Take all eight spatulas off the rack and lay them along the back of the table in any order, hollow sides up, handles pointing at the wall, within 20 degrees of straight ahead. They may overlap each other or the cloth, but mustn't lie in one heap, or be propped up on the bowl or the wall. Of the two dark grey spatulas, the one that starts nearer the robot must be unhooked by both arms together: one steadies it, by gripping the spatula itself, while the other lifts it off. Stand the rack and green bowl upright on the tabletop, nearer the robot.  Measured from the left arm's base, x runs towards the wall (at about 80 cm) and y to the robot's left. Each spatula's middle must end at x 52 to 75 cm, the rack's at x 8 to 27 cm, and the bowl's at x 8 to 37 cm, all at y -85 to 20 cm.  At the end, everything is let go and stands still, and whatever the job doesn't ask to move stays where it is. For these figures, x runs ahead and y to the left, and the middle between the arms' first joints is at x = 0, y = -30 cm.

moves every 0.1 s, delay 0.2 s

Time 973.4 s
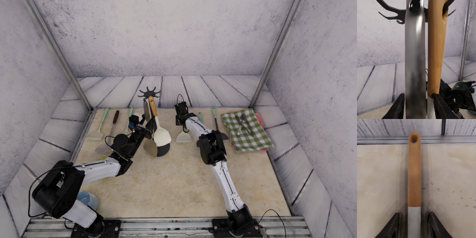C549 R513722446500574567600500500035 L471650391542475587590500457037

hold
hold
hold
hold
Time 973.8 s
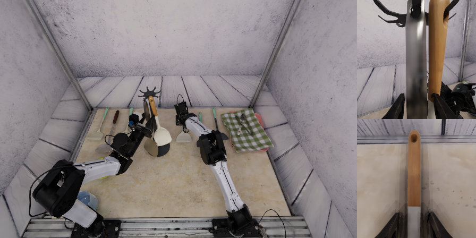C549 R513722446500574567600500500035 L471649391542474587590500457037

L500500500500500501463
L500500500500500501463
L500500500500500501479
L500500500500500500479
L499500500500500500479
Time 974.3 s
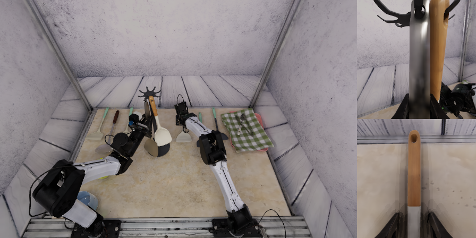C549 R513722446500574567600500500035 L471649391542475587590500456022

L500500499
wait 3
L498498496495500502490
L496497492491500505490
L493497487485500507490
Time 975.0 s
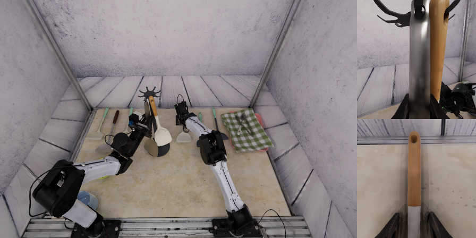C549 R513722446500574567600500500035 L471649391542475587590500456022

L492496484483500508490
L492494483483500508490
L493492483485500507490
L493491484490500504490
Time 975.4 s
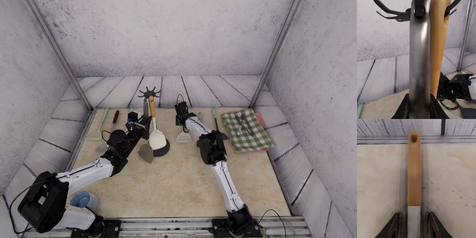C549 R513722446500574567600500500035 L468650387544493590590501456022

L494491485495499501490
L493489485
L493485485
L493485485
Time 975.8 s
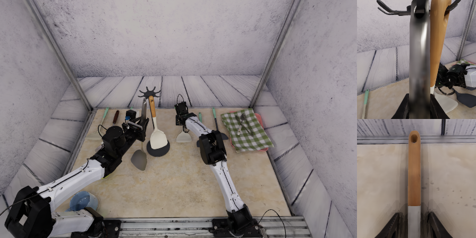C549 R513722446500574567600500500035 L466649384544504590590502456022

L494485485502499498490
L494486486502499498490
L494487487502499498490
L494486488503499497490
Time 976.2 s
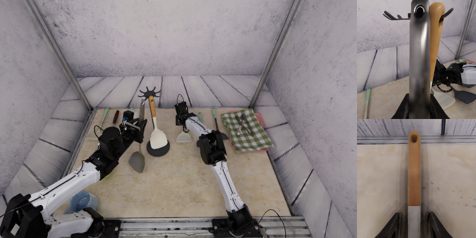C549 R513722446500574567600500500035 L465647380544506590590502456022

L494485488504499497490
L495485489504499497490
L496487491504499497490
L497489494504499497490
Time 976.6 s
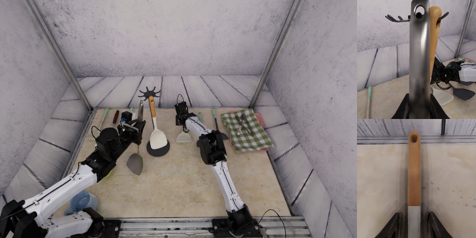C549 R513722446500574567600500500035 L464646378544507590590502456022

L498490495504499497490
L498490496504499497490
L498490496504499497490
L498490496504499497490
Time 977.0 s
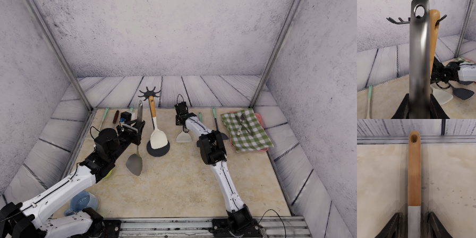C549 R513722446500574567600500500035 L463646377544507590590502456022

L498489496504499497490
L498489497504499497490
L499490499504500497490
L499494500502500498490
hold
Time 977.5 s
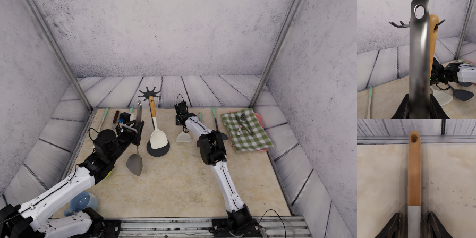C549 R513722446500574567600500500035 L463644376543504590590501457022

hold
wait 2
R500491497 L488501508
R500482494 L476502516498500501490
R500473491 L465502523
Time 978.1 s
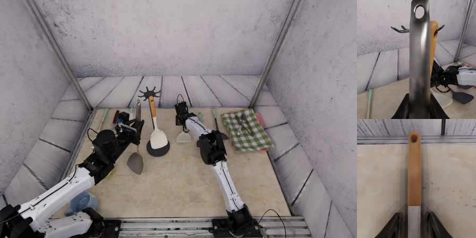C549 R513722446500574567600500500035 L463643376543502590590501456022

R499474494 L476502517498501501490
R499473493 L488503522494502502490
R500476490501500500500 L494503529491501502490
R502478486500500500500 L490503538488500503490
